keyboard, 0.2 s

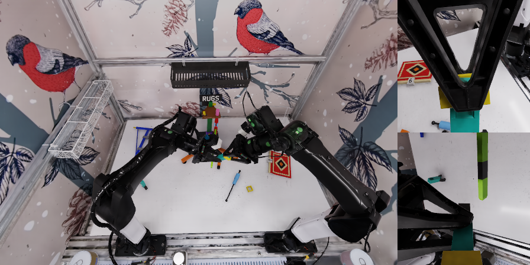R 105 550 358, -63 76 18, 75 65 -12, 25. L 72 584 372, 89 40 -19, -27 14 -95, 20. Camera 876, -1 76 65, 100 1 0

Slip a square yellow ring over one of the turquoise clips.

R> a3 r1 x25 L> r1 x20
